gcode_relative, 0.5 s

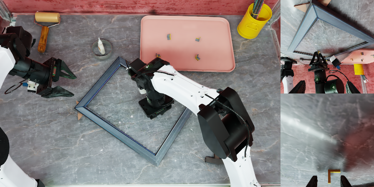R 288 -58 23, -18 -11 -98, 50 -87 1, 27. L 340 222 151, -1 -66 -75, 100 -1 -1, 54. Camera 15 13 836, 40 -1 -92, 0 -100 1

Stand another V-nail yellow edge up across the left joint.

T1 G91 G1 X0.1 Y0.0 Z0.0 A0.1 B-0.1 C0.0 S28.4
T2 G91 G1 X0.0 Y0.0 Z0.0 A0.0 B0.0 C0.0 S54.0
